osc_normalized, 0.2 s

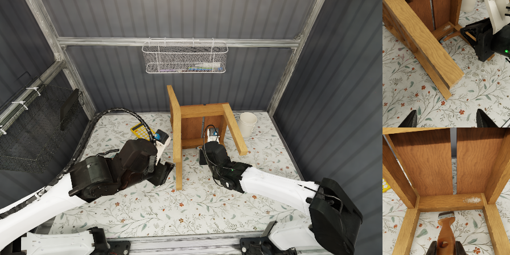R 342 -95 191, 89 12 -43, 10 -99 -8, 18. L 205 69 291, 63 -43 -64, -56 -83 0, 58. Camera -121 -5 805, 68 -3 -73, -2 -100 2

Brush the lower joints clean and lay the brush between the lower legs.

[0.038, -0.051, 0.037, 0.016, -0.020, -0.164, 1.00, 0.000, 0.000, 0.000, 0.000, 0.000, 0.000, -0.24]
